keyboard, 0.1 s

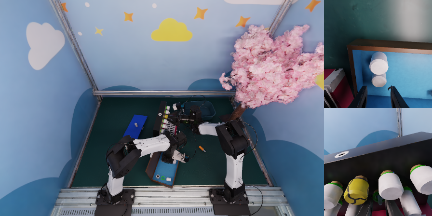R 39 735 548, -97 10 20, 22 23 95, 20. L 50 862 326, 3 100 3, -25 3 -97, 36. Camera 903, 1 76 65, 100 -1 0

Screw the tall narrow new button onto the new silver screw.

R> x6 L> f2
